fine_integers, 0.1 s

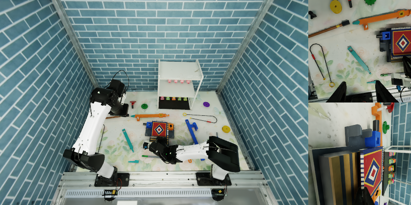R 235 22 64, 81 19 -56, 58 -6 81, 4. L 287 233 292, 30 -5 -95, -14 -99 0, 45. Camera -122 58 892, 63 -1 -78, -1 -100 0
23543,2150,6434,16608,17270,10715,366,28671,23330,29167,30706,-2219,4798,4531

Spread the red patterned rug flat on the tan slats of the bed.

23372,1780,6350,16516,17190,10636,0,28684,23329,29180,30710,-2228,4806,4515
